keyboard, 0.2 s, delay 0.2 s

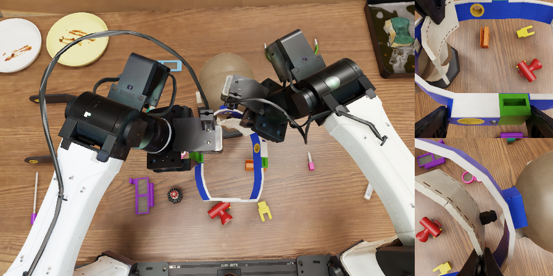R 58 642 254, -51 86 8, 26 6 96, 4. L -45 607 194, 48 87 10, 1 11 -99, 60. Camera 888, -3 94 33, 100 3 0

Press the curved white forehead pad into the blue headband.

R> a1 r2 s1 i1 j2 x4 L> x41
